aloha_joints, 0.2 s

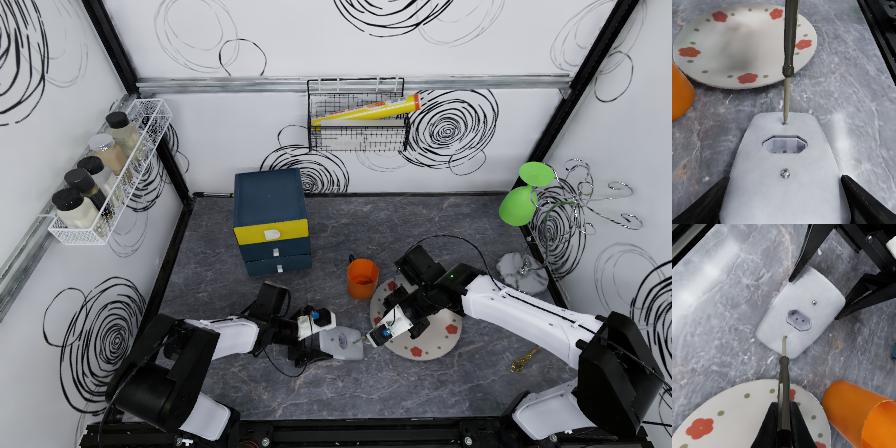R joints 38 86 58 -42 -24 -88, 213 -47 128, 1 51 -86, 76 56 34, 9. L joints -21 86 26 2 48 50, 209 89 55, 5 -82 -57, -100 -8 2, 81. Camera -119 74 886, 64 -1 -77, -1 -100 1
[-0.375, 1.509, 0.445, 0.038, 0.840, 0.872, 0.87, 0.672, 1.494, 1.021, -0.735, -0.411, -1.538, 0.10]

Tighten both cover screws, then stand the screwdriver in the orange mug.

[-0.375, 1.509, 0.445, 0.038, 0.840, 0.872, 0.80, 0.685, 1.556, 1.106, -0.806, -0.398, -1.669, 0.00]
